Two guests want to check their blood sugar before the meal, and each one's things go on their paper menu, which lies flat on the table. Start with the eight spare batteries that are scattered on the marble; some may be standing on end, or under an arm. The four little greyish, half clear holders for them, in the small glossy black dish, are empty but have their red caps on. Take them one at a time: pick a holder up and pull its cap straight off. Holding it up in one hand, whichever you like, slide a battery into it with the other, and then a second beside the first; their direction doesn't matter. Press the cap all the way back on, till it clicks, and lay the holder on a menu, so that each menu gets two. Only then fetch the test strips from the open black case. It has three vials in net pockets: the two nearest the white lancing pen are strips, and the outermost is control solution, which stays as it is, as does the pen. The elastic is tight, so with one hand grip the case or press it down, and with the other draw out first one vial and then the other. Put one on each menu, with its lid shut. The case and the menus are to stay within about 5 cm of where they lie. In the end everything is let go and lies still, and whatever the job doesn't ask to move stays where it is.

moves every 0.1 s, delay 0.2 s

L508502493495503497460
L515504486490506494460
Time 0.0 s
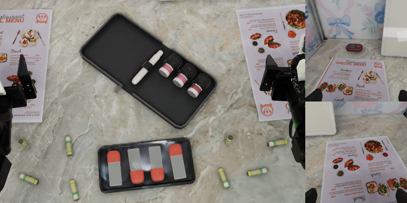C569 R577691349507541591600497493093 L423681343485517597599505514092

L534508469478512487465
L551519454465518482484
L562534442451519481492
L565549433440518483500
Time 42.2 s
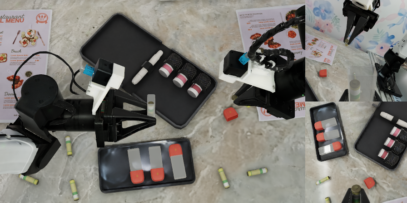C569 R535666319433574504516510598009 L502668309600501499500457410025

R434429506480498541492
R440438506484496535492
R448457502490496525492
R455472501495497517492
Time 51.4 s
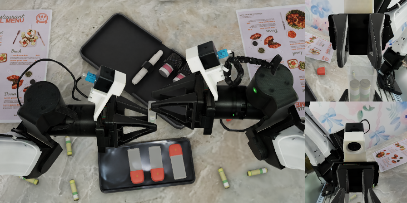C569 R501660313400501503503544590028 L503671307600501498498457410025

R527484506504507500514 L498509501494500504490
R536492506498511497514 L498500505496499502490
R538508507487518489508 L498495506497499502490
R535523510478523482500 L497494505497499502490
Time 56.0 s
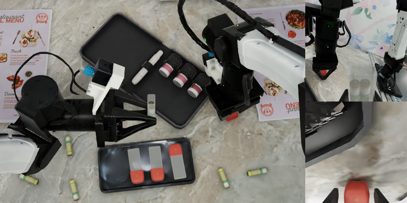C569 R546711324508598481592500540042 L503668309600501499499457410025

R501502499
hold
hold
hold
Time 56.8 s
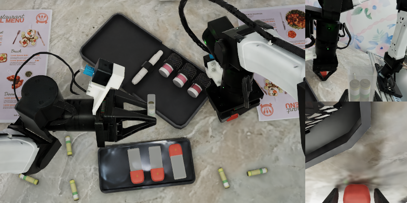C569 R546712323508598481592500538028 L503668309600501499499457410025

R500499500500500500473
R500500500500500500473
R500492500
R500484500
R494464500502501508490
R487444501505501516490
R474426503511501532490
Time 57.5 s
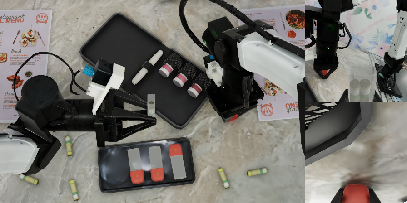C569 R546711322509597479592500538028 L503668309600501499499457410025

R464416503515499546490
R457416502517495555490
R451421498518491559490
R446423498520485560490
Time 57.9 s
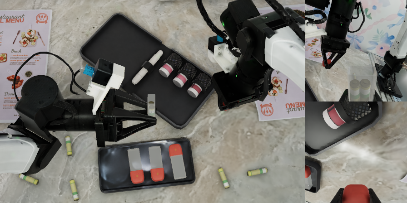C569 R539689323475596492589526537028 L503668309600501499499457410025

R444420500524481561490
R444413503528478561490
R446409503532476561490
R449416501531477553490
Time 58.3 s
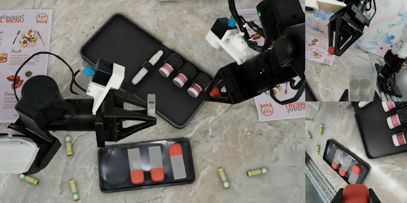C569 R525672322429571498560562551028 L503668309600501499499457410025

R453424499530478546490
R457443497524484533490
R458459495518488523490 L500500500500500499490
R464472494513493515490 L500500500500499498490
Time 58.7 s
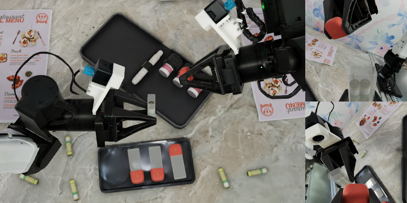C569 R511657323407536496523567570028 L503668309600501499499457410025

R469479496511496511490
R478487496510498509490 L499498499
R485493496509499507490 L498498499
R491494498509500506490 L499500498
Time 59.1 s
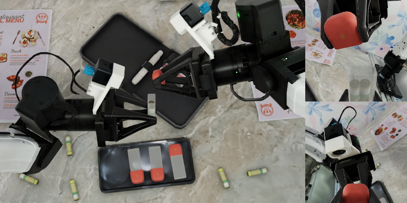C569 R501656319404528491512566574028 L503668309600499499499457410025

R494491500509500505490 L499502498
R496486501509500505490 L499502498
R497485501509499505490
R497484501508499504490
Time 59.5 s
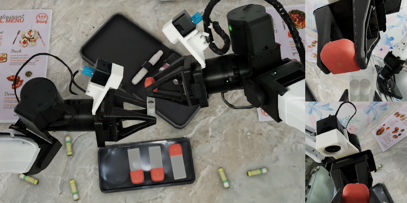C569 R499659318404526492512566574028 L502668309600499499499457410025

R498484500508499504490
R498485500508499504490
R498485500508499504490
R498486500507499503490
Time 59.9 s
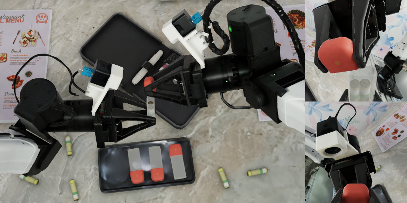C569 R499659319404526493512565575028 L502668309600499499499457410025

R499489499505499503490
R500493499503499502490
R500496499
hold
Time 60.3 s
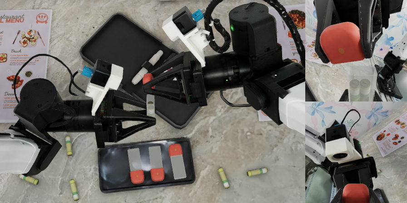C569 R498656319403523494510561579028 L502668309600499499499457410025

hold
hold
R499503497499498500490
R498506495
R497510493498497499490
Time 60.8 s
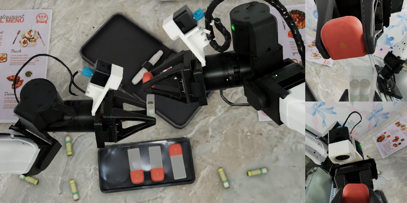C569 R498655319403523494509561579028 L502668309600499499499457410025

R496514491498497498490
R498516492497497498490 L500499500
R500520492496498497490 L500498501500499499490
R502518494496499497490
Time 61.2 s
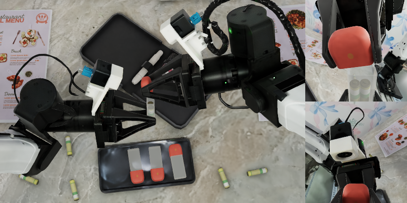C569 R497657316403523491507561579028 L502668309600499499499457410025

R502515496497499498490 L500498501
R502511496 L499499503
R502508494 L499499504501498499490
R503506492498498500490 L499500506501497500490
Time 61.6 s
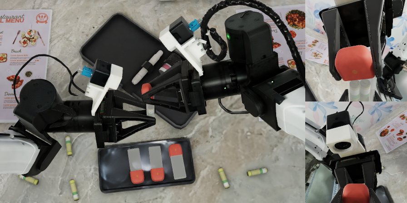C569 R498659315403524490508563577028 L502668309600499500500456410025

R504505490497497500490 L498501508500496500490
R504503488497497500490 L498501511500495500490
R505502487496496500490 L497502513499494500490
R504501487496496501490 L497502514499494500490
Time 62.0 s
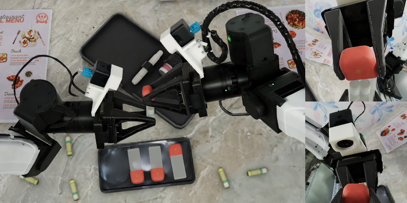C569 R498659314403524490507563578028 L502669308600499500500456410025

R503501487496496501490 L497503515499493501490
R503502487498496503490 L497503515499493501490
R503502488501497506490 L497503516499493501490
R503502489503498509490 L497503516498493501490
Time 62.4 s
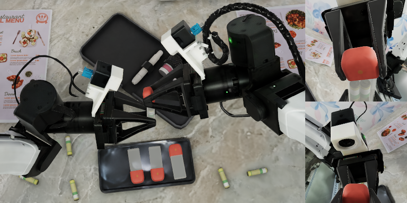C569 R498659313403523490506561579028 L502668308600499499499456410025

R503502490504499511490 L496503516499492501490
R502501491506499512490 L496502517499492500490
R502500493507500512490 L497501518500492500490
R501499494508500513490 L496500518500491500490
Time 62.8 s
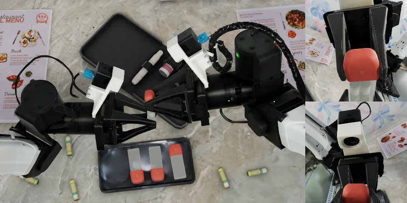C569 R499660312401514494503554584028 L503669307600499497497455411025

R500500495509499513490 L496499519501491500490
R500503497506499509490 L496498516501493499490
R499505498503500506490 L497496512502495499490
R498507498499500502490 L498495509503497498490
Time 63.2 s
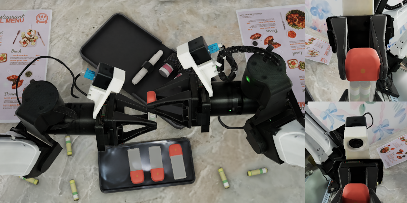C569 R499660312400503499500547588028 L503669307600499498498455411025

R498509499 L499494506503498498490
R498510500497500500490 L499494507503498498490
R498511500496499499490 L499495507502498498490
R498511499496499499490 L499495507502498499490
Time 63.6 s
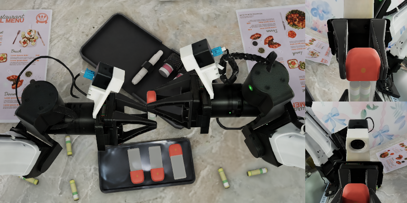C569 R499659312400500500500545589028 L503669307600499498498456410025

R498511499496499498490 L499495506502498499490
R498511499496499498490 L499495506502498499490
R498511499496499498490 L499495507502498499490
R498511499496499498490 L499495506502498499490
R498510499496499498490 L499495506502498498490
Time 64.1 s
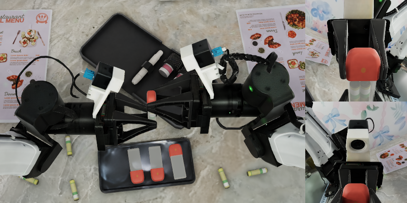C569 R499659312400500500499545590028 L503669307600499498498456410025

R499509499496499498490 L500494505503498498490
R499508498496499498490 L500493505503499498490
R499507498496499499490 L500493505504499498490
R499507498496499499490 L500493504504499498490
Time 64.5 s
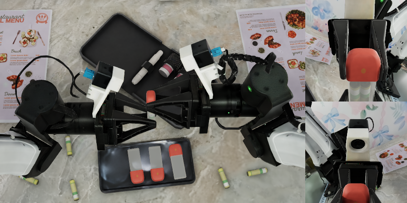C569 R499660313400500500500545589028 L503669307600500499499455411025

R499507498496499498490 L501493504503498498490
R500507498496499498490 L501493504503499498490
R500507498496499498490 L501493504503499498490
R500512496494499497490 L501489505505498497490
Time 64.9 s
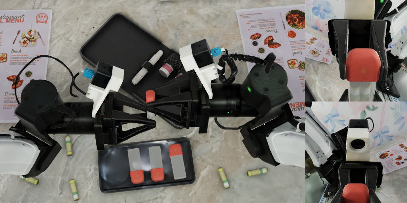C569 R499660313400499500500545590028 L502669308600500499499455411025

R500517494492498496490 L501486505506498496490
R500525492488497494490 L500481506508498495490
R501533489484496492490 L500475508510497494490
R501542483479494490490 L499466511513496491490
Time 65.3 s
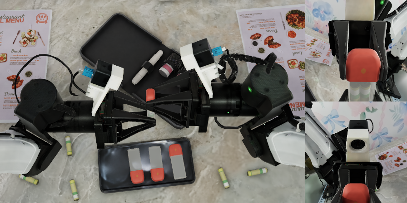C569 R499659313400498501500543590028 L502669308600499499498456410025

R502551477474491488490 L498456514517494489490
R503560469469489486490 L497445517522492486490
R503568462464486484490 L495434520526489483490
R504566462465486485490 L495435518526490483490
R504567460464485484490 L495433518527490482490
R504561464467487486490 L496438516525491484490
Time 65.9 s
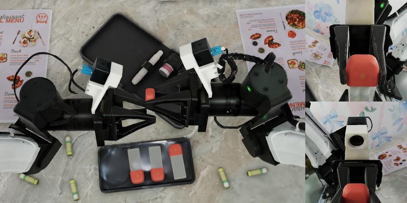C569 R499660314400499501501544590028 L502668309600498500499456410025

R503555467470488487490 L496444514523492485490
R502543477477491490490 L498459509517495489490
R502531486484495492490 L500473505511498493490
R502518495491498495490 L500488498505501497490
R502504503498502499490 L501503491498504501490
R503496507501504501490 L501512486494506504490
R503487512506506503490 L501521481490508506490
R503489510504505502490 L501519483491507506490
R503491507504504501490 L501516485492506505490
R502497501501501500490 L501509491495504503490
R501502495499498499490 L501502496499501501490
R501502496 L501502495
R501501496 L501502495
R501501496 L501502495
R501501496 L501503495
R501501496 L501503495
R501501496 L501502495
R501501496 L501503495
R501501496 L501502496
R502496501502500500490 L500507492496503503521
R504490505504503502490 L500512488493505504521
R505485510506505503490 L498518483491507505519
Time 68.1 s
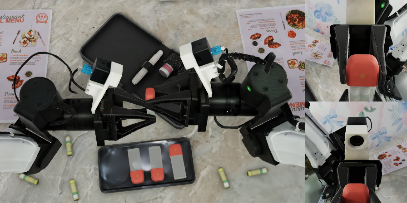C569 R499660314400499502501545589028 L502668309600499500499455411026

R506474518511509506490 L496530478486509508500
R510474519512510506490 L483530479485509508500
R515474519512510505490 L471529481485508508500
R534476528513519500490 L458528483489506508500
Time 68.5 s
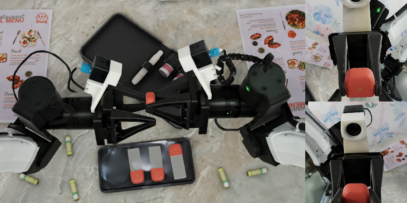C569 R499661313400501499500547588028 L502667309600498499498456410045

R552478537515527496490 L452525484494505509500
R569488549515537485490 L466533478506505517500
R575501559514543475490 L481541472514505524500
R578522561507541463490 L496552468520509533500
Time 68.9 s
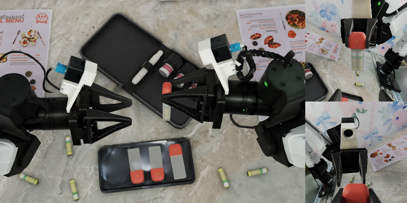C569 R511658320402504517517541590028 L488667311600504505506462408045

R579535562502538455490 L502560469525510541500
R581544558496530447490 L503565469527516547492
R583551551491523442490 L500565467529521552492
R585557546485513439490 L494564467528527553495
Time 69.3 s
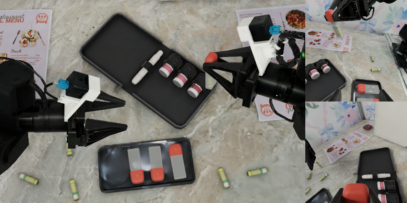C569 R532665337421535550559525577028 L491671309596528507508496400042

R588560540481505438490 L488563466524531553500
R589559535476495440490 L483563467520535551500
R589556531473488443490 L481562467516538551500
R581553524473484451490 L479556466514542549500
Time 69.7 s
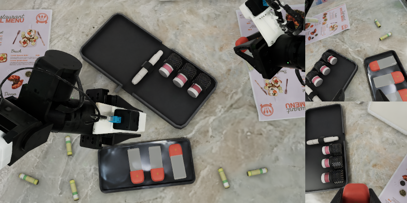C569 R552683353455579542571503570028 L496678307576565506479534408038

R573550516474482458490 L477550466512545548500
R556543504481486470490 L475546467509547547500
R542535500488491479490 L473543468506549546500
R530520498496495486490 L471540469503546544500
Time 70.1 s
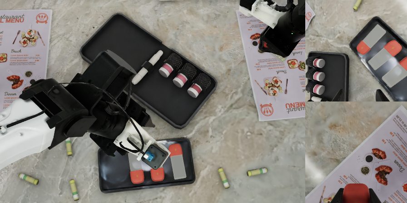C569 R569702363485598514558497582028 L499687304545589504432537437038

R524509505501498490490 L468536469500543542500
R521502508503499492515 L466530470496532534500
R519501509503500494515 L466525472493522528500
R518500509503501494513 L466521473490512521500
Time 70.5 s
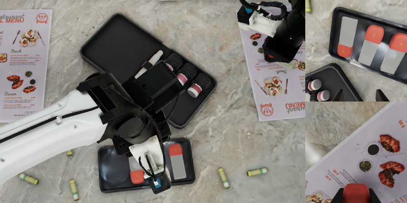C569 R572708360492599507553499585029 L501692303518598506405519475038

R518500509503501494500 L470519474489507518500
R518494509503501494500 L473519473488504515500
R517487508503501495500 L475519473487503514500
R511473504501500497500 L476519473487502513500
